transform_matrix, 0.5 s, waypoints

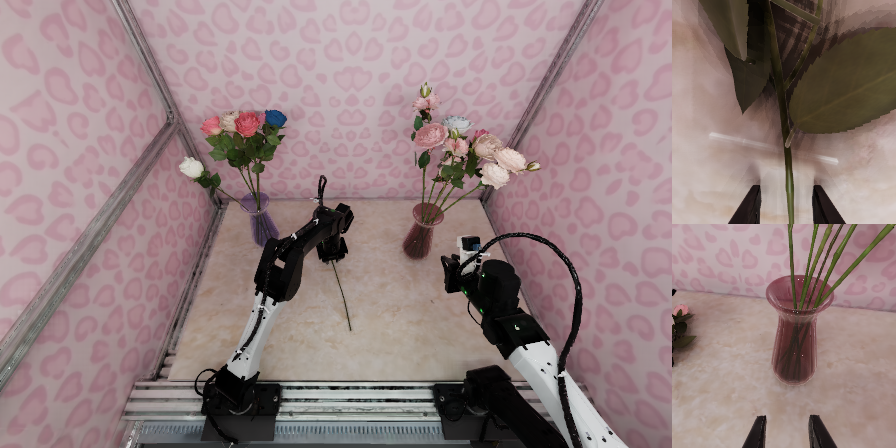R 293 -253 240, 91 16 -37, 17 -99 0, 25. L 433 73 17, 3 2 -100, 25 -97 -1, 33. Camera -117 43 885, 64 1 -77, 0 -100 -2
right matrix: 0.367 0.170 0.915 0.293 0.062 -0.985 0.159 -0.253 0.928 -0.001 -0.372 0.240; gripper: 0.025
left matrix: 0.968 0.249 0.029 0.433 0.248 -0.969 0.017 0.073 0.032 -0.009 -0.999 0.017; gripper: 0.033

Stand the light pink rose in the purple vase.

right matrix: 0.366 0.170 0.915 0.293 0.062 -0.985 0.158 -0.253 0.929 -0.001 -0.371 0.240; gripper: 0.026
left matrix: 0.965 0.258 0.035 0.435 0.258 -0.966 0.019 0.073 0.038 -0.009 -0.999 0.012; gripper: 0.034
